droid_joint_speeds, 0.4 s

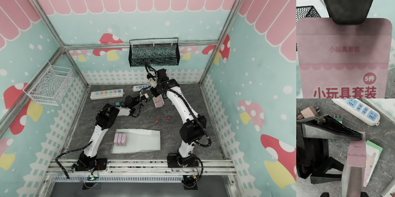R joints 20 98 102 -56 -5 -18, 413 -140 260, 54 28 -79, 60 -79 13, 30. L joints -35 145 90 79 30 28, 466 -122 194, 35 -86 36, -61 -50 -62, 65. Camera -152 -93 922, 60 0 -80, -3 -100 -2

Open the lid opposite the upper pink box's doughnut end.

[0.00, 0.00, 0.00, 0.00, 0.00, 0.00, 0.99, 0.00, 0.00, 0.00, 0.00, 0.00, 0.00, 0.35]
